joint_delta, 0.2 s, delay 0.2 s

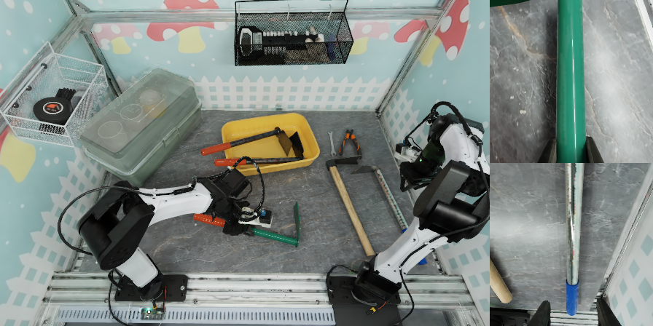R joints -30 106 92 -81 4 -38, 277 -476 131, -12 -3 -99, 14 -99 1, 34. L joints -46 93 49 -28 29 53, 164 19 43, -17 -53 -83, -97 22 6, 21. Camera -123 35 829, 57 0 -82, 1 -100 0

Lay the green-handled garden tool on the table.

R500500500500500500501 L426434503600375213479
